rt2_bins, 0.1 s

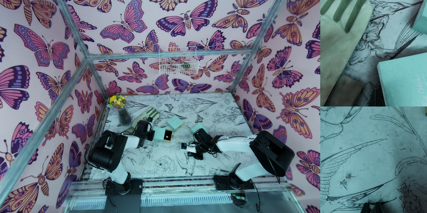R 172 -89 14, 6 49 -87, 99 -14 -1, 12. L 342 163 34, 64 -28 -72, -41 -91 0, 0. Camera -148 90 872, 65 0 -76, -3 -100 -2

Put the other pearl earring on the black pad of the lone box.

0 129 129 134 129 126 128 236 128 128 128 128 128 128 255
